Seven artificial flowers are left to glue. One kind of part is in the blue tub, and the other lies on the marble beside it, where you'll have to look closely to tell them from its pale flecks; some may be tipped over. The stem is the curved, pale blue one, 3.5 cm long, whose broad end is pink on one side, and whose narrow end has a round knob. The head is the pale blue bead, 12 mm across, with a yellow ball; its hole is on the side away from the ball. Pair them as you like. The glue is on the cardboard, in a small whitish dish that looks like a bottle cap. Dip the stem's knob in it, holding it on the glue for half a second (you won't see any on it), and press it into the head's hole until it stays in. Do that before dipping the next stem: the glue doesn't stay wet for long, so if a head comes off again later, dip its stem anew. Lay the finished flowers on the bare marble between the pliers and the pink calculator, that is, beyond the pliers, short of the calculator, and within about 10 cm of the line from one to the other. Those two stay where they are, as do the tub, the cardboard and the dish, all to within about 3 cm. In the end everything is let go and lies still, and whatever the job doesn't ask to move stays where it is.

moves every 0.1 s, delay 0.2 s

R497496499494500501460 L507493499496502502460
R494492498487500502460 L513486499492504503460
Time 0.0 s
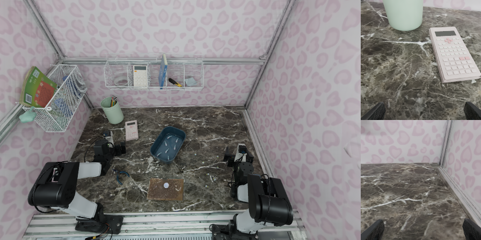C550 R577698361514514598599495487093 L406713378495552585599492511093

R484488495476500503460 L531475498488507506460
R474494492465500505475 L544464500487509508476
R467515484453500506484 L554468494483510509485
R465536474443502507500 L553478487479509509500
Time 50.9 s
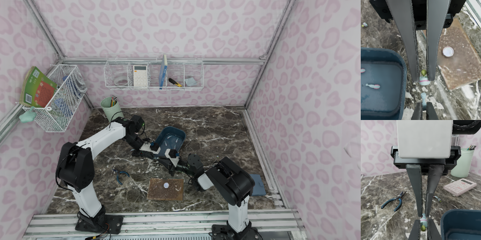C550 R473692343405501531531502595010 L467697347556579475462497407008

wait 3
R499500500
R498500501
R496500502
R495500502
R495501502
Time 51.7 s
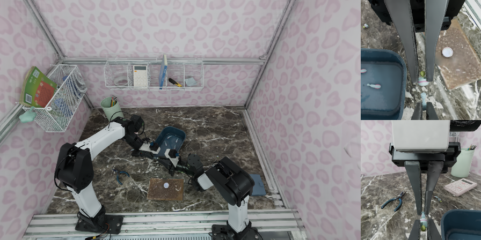C550 R473692343405501531531502595010 L467697346556579475462498407008

R495502502
R497502502 L501500500500500499494
R497501502 L502499499
R497502501499500499491 L506497498499501497494
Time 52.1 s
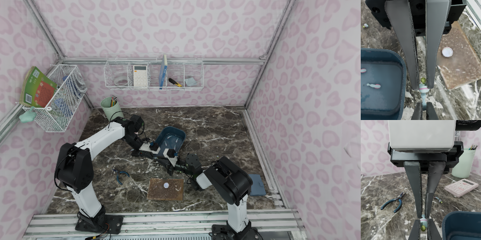C550 R471692344405501531531502595010 L466697346556579475462497407008

R496503500 L510495496499501496494
R494507499498499498491 L518488492498502491494
R493511497496498497491 L525482489497503486494
R492514495495497496491 L532475486496505482494
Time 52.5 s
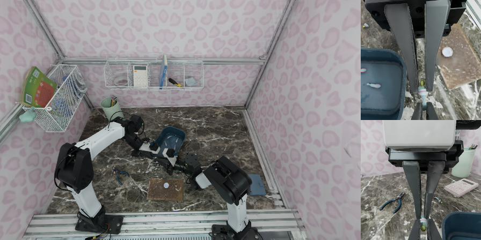C550 R471692344405501531531502595010 L466697346556579475463497407008

R491518493494497495491 L537470483495506479494
R492518493494497495491 L536470483495505479494
R492517493494497495491 L536470483495505479494
R494513495496498497491 L526479489497504485494
R497508497497499498491 L517488494498502491494
R499503499499499499491 L507495498499501496494
R502498500500500500491 L498503502501499502494
R502499500 L499502502
L499502502
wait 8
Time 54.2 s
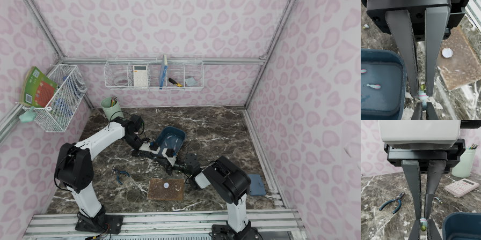C550 R470693344405501531531502595010 L467696346556579475463497407008

hold
hold
R500498499
R500498499
R500498499
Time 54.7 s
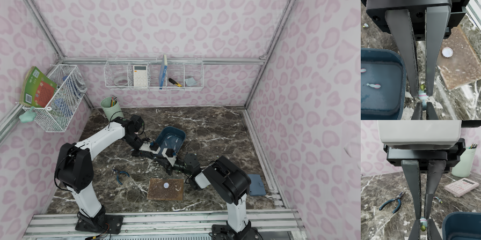C550 R470693344405502531531502595010 L467697346556579475463497407008

R501498499
R500498499
R500498499
R500498499
hold
R500498500
R499498499
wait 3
R500498500501500501514
R500498500501500501514
R500498500501500501512
L500500497
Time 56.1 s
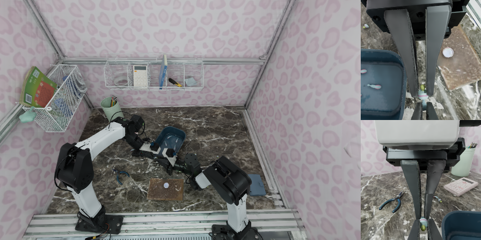C550 R471693344405502532532502595016 L467697347556579476462498407008

L499500496
L499500496
R501501501 L499500497
R502501500 L498500497
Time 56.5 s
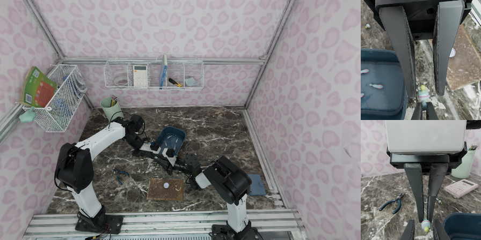C550 R471692344405501531531502595022 L467697347556579476462499407008

R506501498 L496499498
R510499497 L494498499
R520499493497500493500 L482500505498496506494
R529498490495500486500 L471501511498492511494
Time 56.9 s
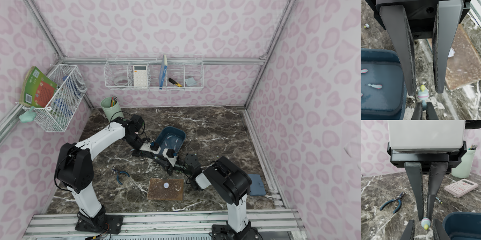C550 R471692343405501531531502595022 L467697347556579476463498407008

R542506485492500477500 L458509518499487518494
R548519481488499470500 L451516523499483523494
R553539476482499464500 L448525524499481527494
R556553471478498460500 L447531525500479528494
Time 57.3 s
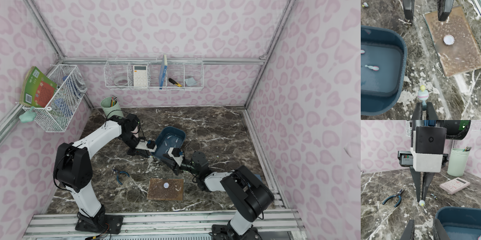C550 R483684341407511534534496594022 L456699350548586480474492404008

R558558467476498459500 L448539525501477529494
R559553465476497459500 L449546526502476529494
R560547463477497460500 L451553524503475529494
R562543462478498460500 L454555526505474528494
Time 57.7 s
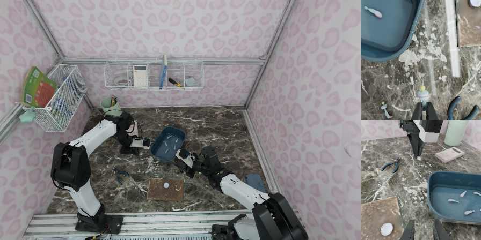C550 R500692336417545532535496594022 L441706356527596488498489401008

R563541460478498460500 L465548522506478523494
R564537460479498460500 L475539520507482518494
R547527468483498470500 L485525516506488512494
R530518475488498481500 L492516513505493507494
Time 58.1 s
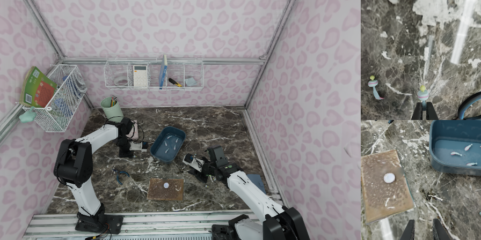C550 R516701329439575524534498594022 L430720359506600494521493402008

R516510483492498489500 L496511510503496504494
R510505489494499494500 L497510506501498503494
R507502493495499496500 L498510504
R505501494496500497500 L498510502
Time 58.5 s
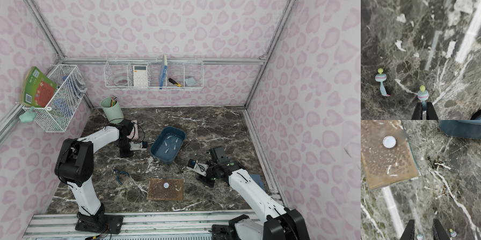C550 R523705325450585518533500594022 L428721362502600499527499404008

R503501496497500498500 L498508502
R502501497497500498500 L499505501
R501501498 L499502501
hold
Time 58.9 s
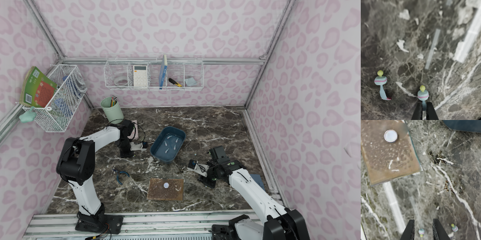C550 R524705323452586515533501594022 L427723362500600499528499404007

hold
hold
hold
hold
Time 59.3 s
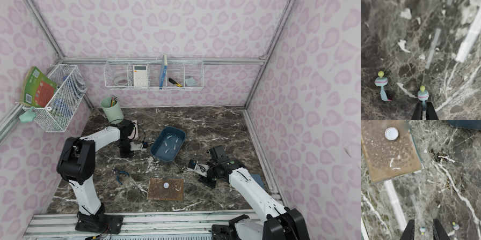C550 R524705323453587514533502594022 L427723363500600499528499404007

hold
R500497501497506500506 L501500499500500500515
R501494501493513499506 L501500499500500500515
R503493503488523498500 L500499499500500500512
R504493504484531497500 L500498499
R506497502481536496500 L500487499
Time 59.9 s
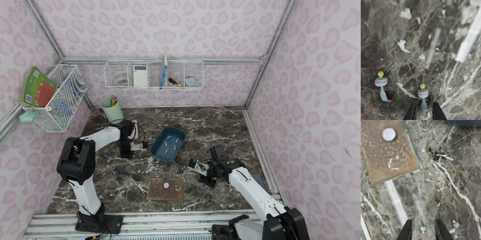C550 R525704324455588515541506591028 L427724363500600499528499404021

R508500502480539496500 L500476499
R510502502481541496500 L505466501500495499500
R510504502482542495500 L509457505503490498500
R509504503483542495500 L524454508504481496500
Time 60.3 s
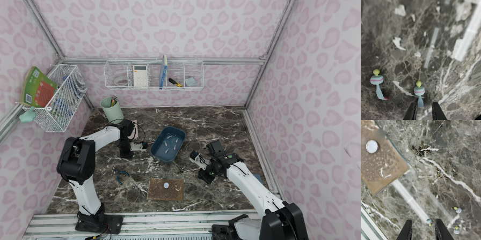C550 R527703326463592514569517570028 L427722362499600496528497404021

R509505504484543494500 L537453507504475494500
R510505505486544494500 L549457509504470492500
R511506505487544494500 L554464509503467491500
R511506505489544493500 L555474509501465491500
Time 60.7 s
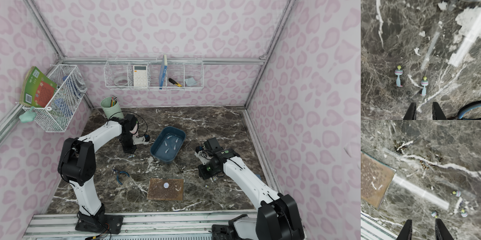C550 R529704328473596511591521535028 L436710366502600502545501411021

R511507505490544493500 L556483509499465491500
R511508505491545493500 L557490510498465491500
R511509506492545492500 L558492511498465490500
R511509506494545492500 L558493513499465490500
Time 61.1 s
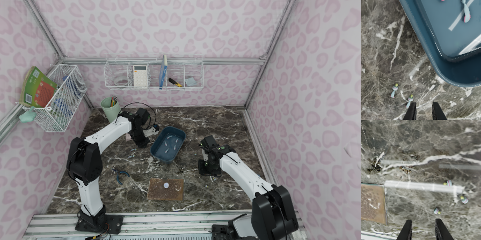C550 R531706330483598510598518494028 L454704369508600506569499427021

R511509506495545491500 L558495514499465489500
R512510506497545491500 L558499514499465489500
R512511506498545490500 L558503515499465489500
R512512506499545490500 L555512515498465489500
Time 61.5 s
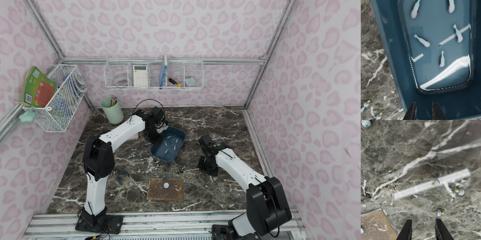C550 R533709333493599508588510453028 L472705372514599508587492452021

R511513506500545490500 L553519516499466488500
R511514506502546489500 L538520514500474490500
R511516505503546489500 L526516513501481492500
R509515504504539490500 L516508512502488493500
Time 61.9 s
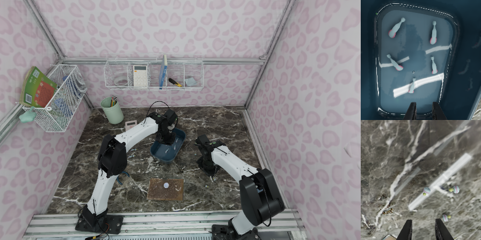C550 R536714334504600505561502421028 L487713374517598509597485480021

R507513504504533491500 L512504510503492495500
R506508503504522493500 L508503508502496496500
R505504502503513494500 L505503505501497498500
R504501502503507495500 L504503504
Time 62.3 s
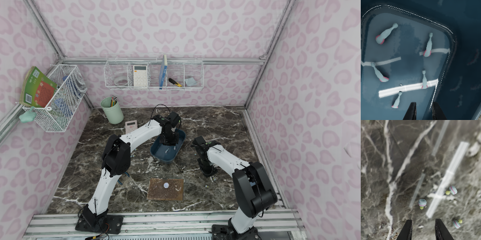C550 R537718335512599504535499406028 L490715376520597512598482488021

R504500501502504496500 L503502503
R504500500501503496500 L503501503
R504501500501502496500 L503500503
R503501499500501497500 L503499503
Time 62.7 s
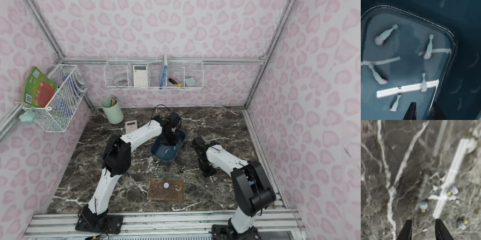C550 R537718336514599505527501404028 L490716376520597512598481490021

R502501499 L503500502
R502500499 L502500502
L502499501
L501498501
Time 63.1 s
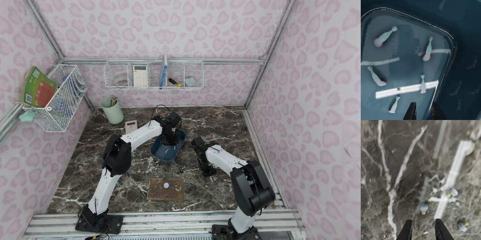C550 R538719336516599505526501404028 L490716377520597513598481490021

L501497501
R501500498 L501497501
L501497501
L501497501
L501498500
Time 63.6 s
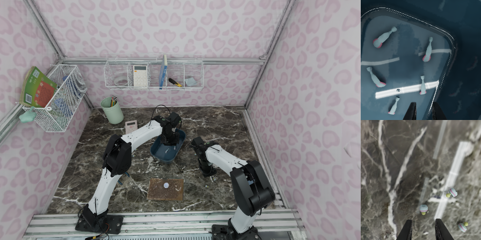C550 R538719336517598505526501404028 L491717377520597513598481491021

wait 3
R500504500 L501505500
R500507501 L503510500
R501510501500501500500 L503514500
R501511501 L502517500
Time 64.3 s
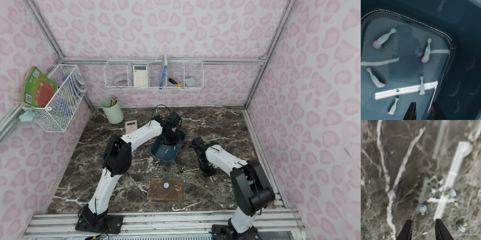C550 R538719335517598504526500404028 L491716377521597514597480490021

R501509501 L500517498
R501510500 L498518497
R501512499501502500500 L497518496499500501500
R502514498 L497519496
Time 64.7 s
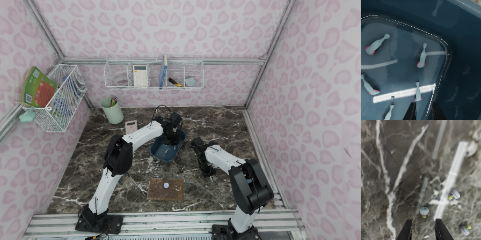C550 R538720336517598505526500404028 L493718378522596515597479490021

R502513498 L497518496
R501511500 L498512498
R501508500 L499509499
R501507500 L498508498
